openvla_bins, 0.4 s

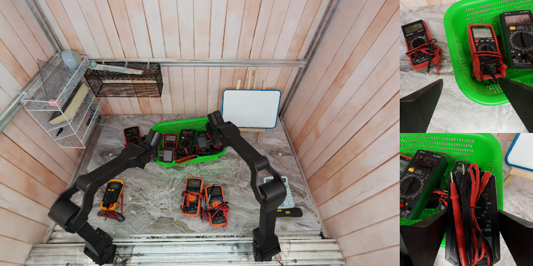R 69 42 954, -12 16 98, 97 -19 15, 60. L -209 98 917, -2 6 100, 100 7 2, 86. Camera 907, 0 -63 -78

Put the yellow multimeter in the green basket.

120 116 139 127 130 130 59 113 137 123 128 128 128 255
